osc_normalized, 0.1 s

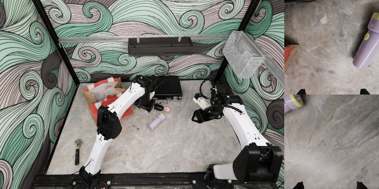R 279 -265 169, 28 29 -92, 37 -91 -18, 58. L 364 27 141, 9 2 -100, -48 -87 -6, 60. Camera -161 25 879, 66 2 -75, -1 -100 -3

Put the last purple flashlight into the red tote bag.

[0.000, 0.000, 0.000, 0.000, 0.000, 0.000, -0.26, -0.001, -0.013, -0.043, 0.006, 0.015, -0.034, -0.31]
